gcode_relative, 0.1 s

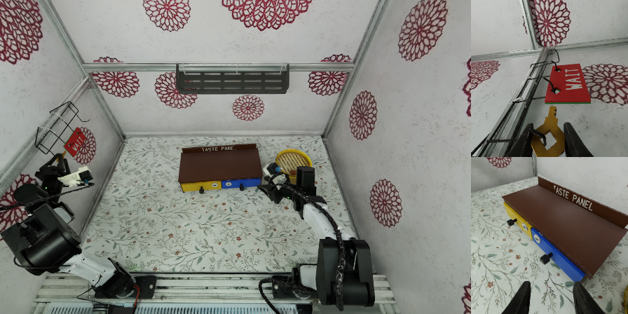R 329 -187 172, 56 72 -40, 79 -61 1, 41. L 361 557 283, 98 13 16, 14 16 -98, 31. Camera -139 -87 894, 64 1 -77, 0 -100 -1

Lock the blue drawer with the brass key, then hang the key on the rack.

T1 G91 G1 X0.0 Y0.0 Z0.0 A0.0 B0.0 C0.0 S42.1
T2 G91 G1 X0.1 Y-0.3 Z2.4 A0.2 B-0.2 C-0.2 S18.6
